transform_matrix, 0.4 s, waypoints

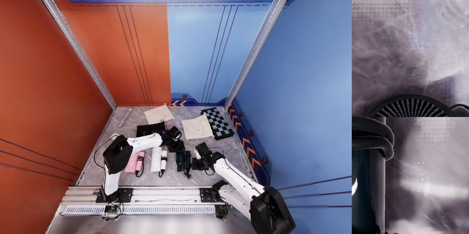R 156 -184 31, 10 33 -94, 1 -94 -33, 0. L 270 -90 35, 0 -49 -87, 1 -87 49, 66. Camera -54 -64 793, 65 0 -76, 0 -100 -1
right matrix: 0.995 0.010 0.104 0.156 -0.025 -0.943 0.333 -0.184 0.101 -0.334 -0.937 0.031; gripper: 0.000
left matrix: 1.000 0.010 0.001 0.270 0.009 -0.870 -0.494 -0.090 -0.004 0.494 -0.870 0.035; gripper: 0.066

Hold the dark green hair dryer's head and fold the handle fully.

right matrix: 0.995 0.007 0.098 0.155 -0.026 -0.944 0.330 -0.189 0.095 -0.331 -0.939 0.051; gripper: 0.036
left matrix: 1.000 0.012 -0.003 0.270 0.009 -0.871 -0.491 -0.090 -0.008 0.491 -0.871 0.038; gripper: 0.085
